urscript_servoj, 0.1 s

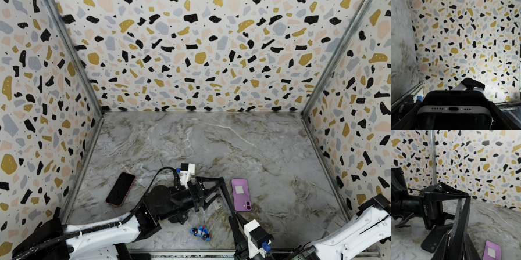R joints 117 59 42 -19 89 32, 59 -55 293, 89 45 0, 45 -89 7, 19. L joints -56 63 22 45 13 -89, 166 -17 263, 36 -93 7, -6 5 100, 74. Camera -138 62 889, 65 -1 -76, 0 -100 1
servoj([2.0428, 1.0244, 0.7333, -0.3326, 1.5535, 0.5666]) # right
rq_move(203) # right
servoj([-0.9793, 1.1073, 0.3910, 0.7771, 0.2204, -1.5560]) # left
rq_move(52) # left

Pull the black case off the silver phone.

servoj([2.0396, 1.0255, 0.7291, -0.3445, 1.5384, 0.5691]) # right
rq_move(207) # right
servoj([-0.9783, 1.0993, 0.3950, 0.7854, 0.2030, -1.5770]) # left
rq_move(105) # left
